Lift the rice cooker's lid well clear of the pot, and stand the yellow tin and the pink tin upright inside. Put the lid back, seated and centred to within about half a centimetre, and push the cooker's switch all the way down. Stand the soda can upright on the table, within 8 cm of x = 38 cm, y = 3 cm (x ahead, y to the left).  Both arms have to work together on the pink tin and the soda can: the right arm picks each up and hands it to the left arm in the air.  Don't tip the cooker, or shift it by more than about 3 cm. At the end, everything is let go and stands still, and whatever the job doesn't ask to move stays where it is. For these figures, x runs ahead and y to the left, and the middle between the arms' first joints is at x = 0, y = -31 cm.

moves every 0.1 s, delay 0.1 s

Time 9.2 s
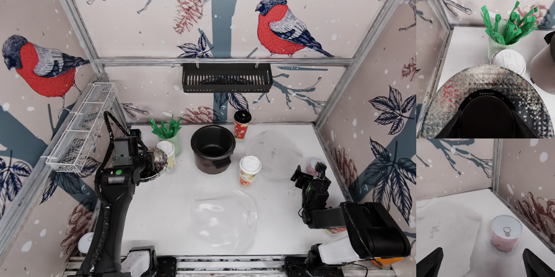C550 R615698368537522590592502462091 L438665360492569571599500511049

L450523500517482504490
L462529510518488504490
L470530519520494505490
L480533525520498506490
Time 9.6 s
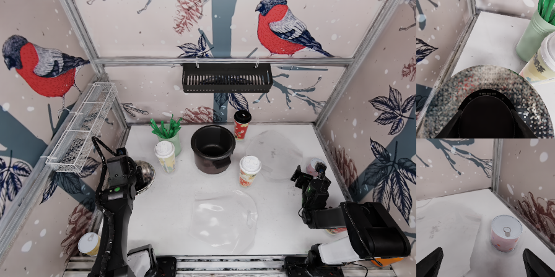C550 R615698368537522590592502462091 L423685355478568570596501529049

L485535529520500506490
L491537524517502505490
L494536519515502505490
L495523516513501505490
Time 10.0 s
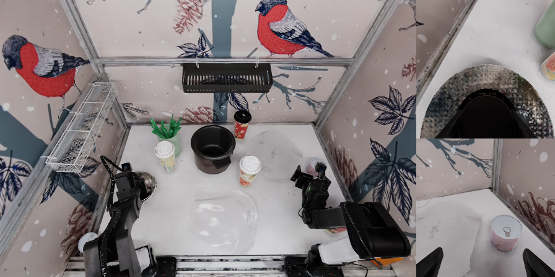C550 R615698368537522590592502462091 L421711356478569569595500531049

L496512516513501504490
L495498517512501504490
L498502509507501503490
L499500504505501502490
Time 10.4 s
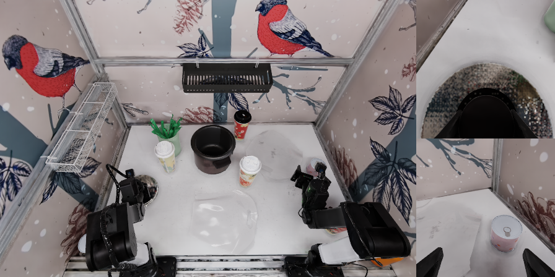C550 R615698368537522590592502462091 L420720358477565572595500531049

L500500501503500501490
hold
hold
hold
